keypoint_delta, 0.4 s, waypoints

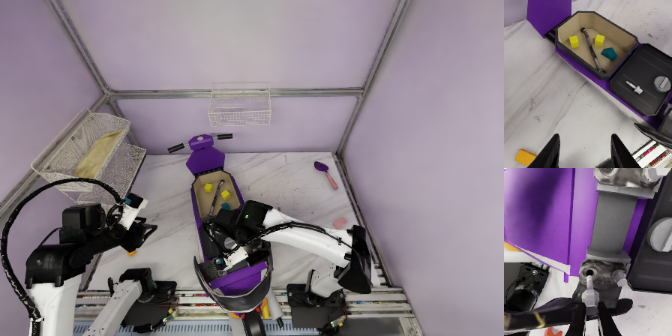R -5 683 224, 1 100 1, -48 0 88, 12. L -330 595 286, 36 69 63, 87 1 -50, 41. Camera 869, -1 76 65, 100 1 0

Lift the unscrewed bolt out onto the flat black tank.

R481479519420492552455485534 L500500500500500500500500500
